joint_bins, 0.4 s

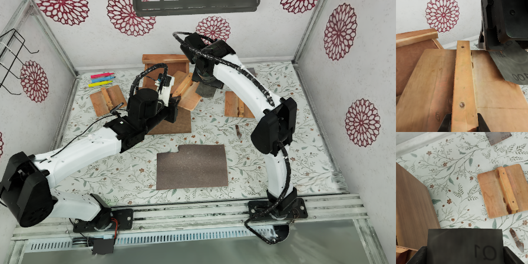R joints 34 117 124 -75 25 53, 422 -100 246, 56 -15 -81, -37 -92 -9, 64. L joints -43 78 53 3 -12 -6, 336 31 250, 80 -48 -35, -51 -86 1, 19. Camera -186 -29 861, 53 -2 -85, -6 -100 -2

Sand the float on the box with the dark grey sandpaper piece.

142 110 109 126 128 134 157 128 128 128 128 128 128 0
